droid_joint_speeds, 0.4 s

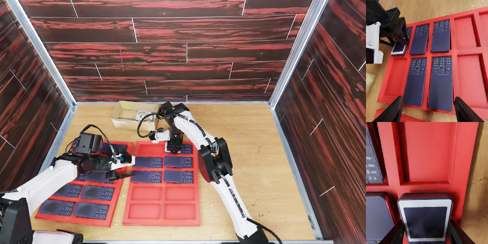R joints 32 147 140 -81 -6 -57, 421 -31 47, -1 10 -99, 100 -4 -2, 53. L joints -10 79 47 -28 43 71, 282 136 125, 23 -73 -64, -96 -6 -28, 65. Camera -109 -79 879, 63 1 -77, 0 -100 -1

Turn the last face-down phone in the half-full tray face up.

[0.00, -0.01, -0.02, 0.01, 0.00, 0.00, 0.85, 0.00, 0.00, 0.00, 0.01, 0.00, 0.00, 0.28]
